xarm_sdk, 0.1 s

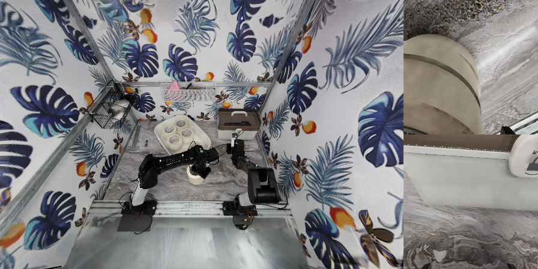R 402 -296 112, 87 -1 -50, 2 -100 5, 55. L 174 -72 101, -3 -3 -100, -59 -80 4, 46. Camera -152 -79 891, 64 1 -77, 1 -100 0
right.set_servo_cartesian([402.2, -295.7, 112.4, 174.7, -59.8, 5.5])
right.set_gripper_position(501)
left.set_servo_cartesian([173.9, -71.8, 100.8, 177.5, 0.3, -36.5])
left.set_gripper_position(416)

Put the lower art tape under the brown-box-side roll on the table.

right.set_servo_cartesian([392.7, -280.3, 125.0, 172.2, -48.9, 15.2])
right.set_gripper_position(415)
left.set_servo_cartesian([175.1, -72.1, 111.9, 178.0, 0.4, -36.5])
left.set_gripper_position(423)
